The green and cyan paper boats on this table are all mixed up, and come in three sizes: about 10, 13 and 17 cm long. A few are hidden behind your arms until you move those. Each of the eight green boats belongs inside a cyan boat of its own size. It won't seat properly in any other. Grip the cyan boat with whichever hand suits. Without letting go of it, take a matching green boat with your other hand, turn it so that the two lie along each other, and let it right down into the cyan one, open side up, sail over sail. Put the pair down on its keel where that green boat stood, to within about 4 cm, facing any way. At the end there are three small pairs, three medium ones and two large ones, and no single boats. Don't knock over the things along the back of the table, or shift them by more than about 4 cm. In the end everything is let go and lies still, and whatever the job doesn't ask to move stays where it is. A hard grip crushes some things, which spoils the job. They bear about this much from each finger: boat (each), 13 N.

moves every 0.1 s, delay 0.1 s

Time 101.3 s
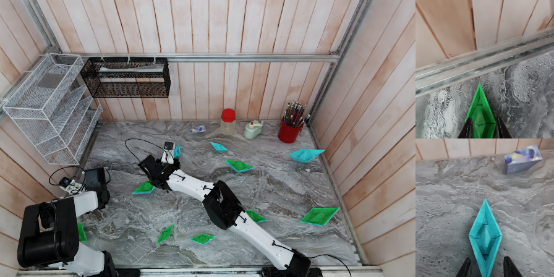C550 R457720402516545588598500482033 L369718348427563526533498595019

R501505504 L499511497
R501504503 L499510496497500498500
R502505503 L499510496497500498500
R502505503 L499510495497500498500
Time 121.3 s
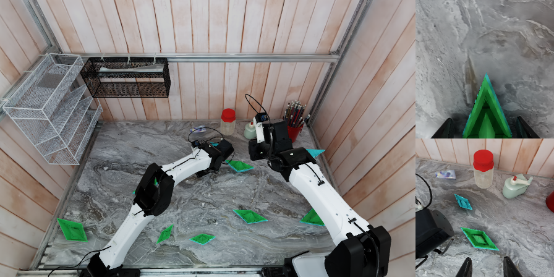C550 R539665379483563575597500522032 L488725391472585544585501552057

L499496500
L500497500
hold
hold
hold
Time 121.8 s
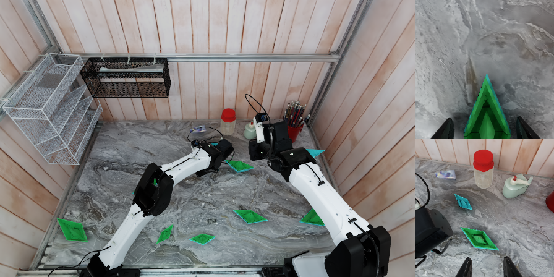C550 R539665379483563575597500522032 L488724391473585545585500552057

L500501500499500501480
L500500501499500501480
L501500501500500500489
hold
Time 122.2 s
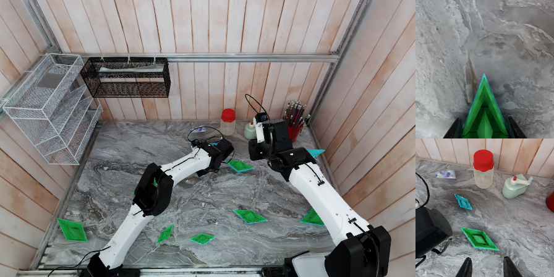C550 R539665379483563575597500522032 L488724392473585545585499552040

L499504500
L499504500
L499504500
L500504499
L500504499
L500504499
L500504499
L500504499
L500504499
L500504499
L500504499
L500504499
L500503499
L499503499
L499503499
L500503499
L499503499
L500496500500500500500
L501489502502500499500
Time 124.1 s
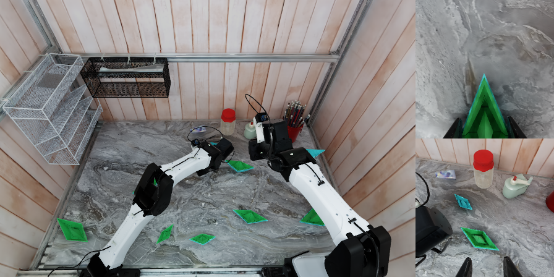C550 R539665379483563575597500522032 L488724392473585545585500553040

L502480502503500498500
L502471503504500498500
L501464502503500498500
L501457502503500498500
L488450502504499497500
L474449500503497497500
